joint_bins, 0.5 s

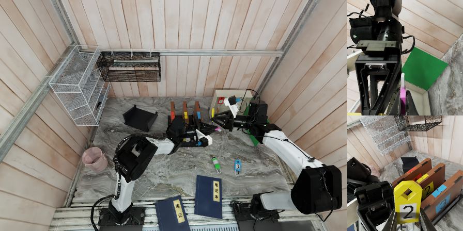R joints 6 81 58 -7 -54 -5, 360 -133 269, 42 86 -28, 80 -50 -33, 30. L joints -41 116 64 61 45 57, 317 -130 242, 6 -99 11, -44 -12 -89, 5. Camera -106 90 878, 62 -3 -78, -4 -100 1

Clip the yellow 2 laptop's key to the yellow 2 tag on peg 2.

128 128 127 131 128 128 0 128 129 127 128 127 126 61
